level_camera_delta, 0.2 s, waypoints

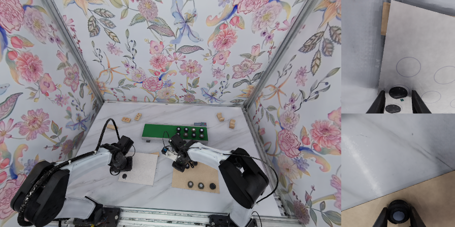R 37 789 299, -17 98 8, 47 1 88, 29. L -253 787 281, -1 100 9, 99 0 12, 37. Camera 809, -1 76 65, 100 1 0

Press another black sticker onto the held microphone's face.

R502491499500500500493 L500500500501500500500
